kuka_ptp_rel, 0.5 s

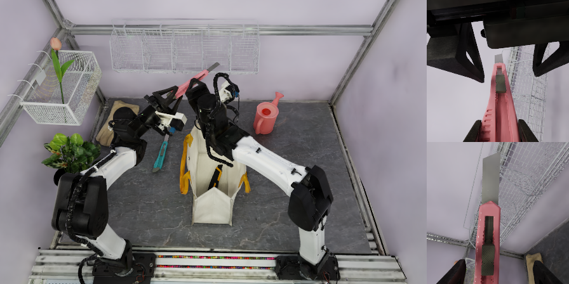R joints 47 113 102 7 30 72, 472 65 361, 96 27 -6, 4 -34 -94, 65. L joints -9 95 59 53 37 74, 457 133 353, 67 -70 24, 10 -23 -97, 34. Camera -106 6 921, 55 1 -83, 2 -100 0

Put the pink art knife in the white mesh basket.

R: PTP_REL {A1 1.61, A2 -5.01, A3 -6.27, A4 1.66, A5 1.08, A6 0.59}
R: GRIP(65.8)
L: PTP_REL {A1 2.95, A2 -3.84, A3 5.87, A4 -16.08, A5 7.18, A6 -15.00}
L: GRIP(0.0)
